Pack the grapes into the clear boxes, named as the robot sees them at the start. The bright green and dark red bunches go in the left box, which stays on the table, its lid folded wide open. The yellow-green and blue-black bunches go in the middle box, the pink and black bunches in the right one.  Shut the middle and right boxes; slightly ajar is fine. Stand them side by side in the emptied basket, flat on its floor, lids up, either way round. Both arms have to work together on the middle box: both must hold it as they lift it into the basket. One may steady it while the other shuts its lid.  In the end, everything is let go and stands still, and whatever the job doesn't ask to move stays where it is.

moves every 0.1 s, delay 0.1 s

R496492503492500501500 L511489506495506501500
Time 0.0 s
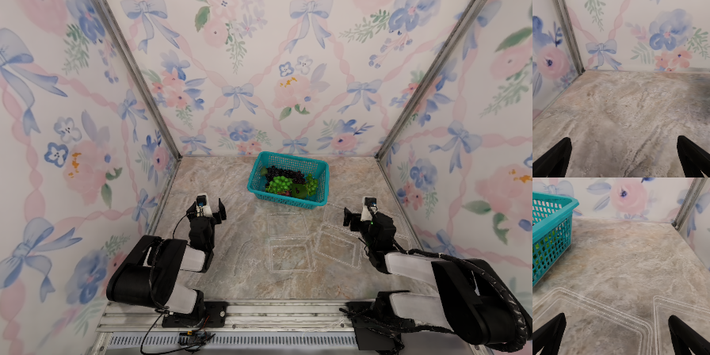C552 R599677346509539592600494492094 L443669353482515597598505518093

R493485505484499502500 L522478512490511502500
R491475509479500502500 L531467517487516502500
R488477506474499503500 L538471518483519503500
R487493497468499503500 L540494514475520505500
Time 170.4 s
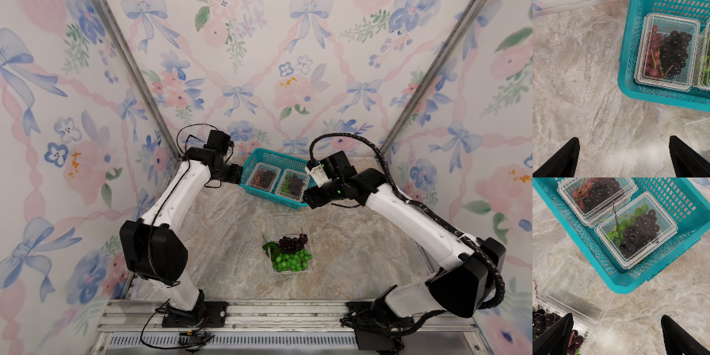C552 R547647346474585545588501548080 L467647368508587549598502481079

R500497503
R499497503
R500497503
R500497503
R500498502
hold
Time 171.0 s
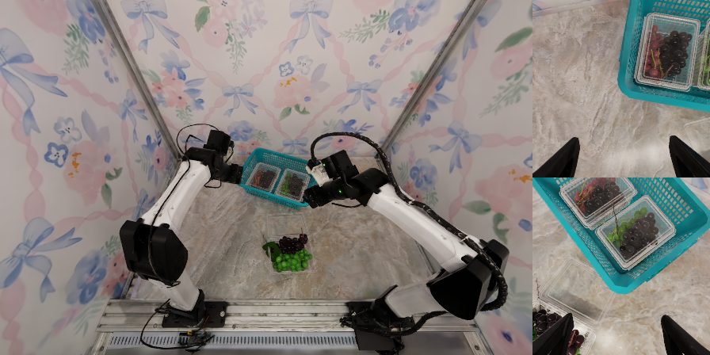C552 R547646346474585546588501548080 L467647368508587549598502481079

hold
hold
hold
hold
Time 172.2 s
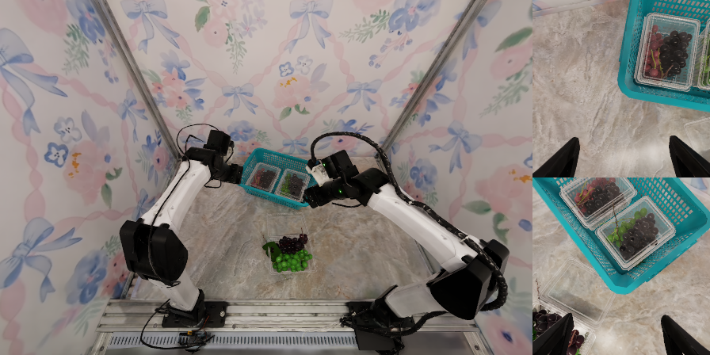C552 R547646346474585546588501548080 L467647368508587549598502481079

done
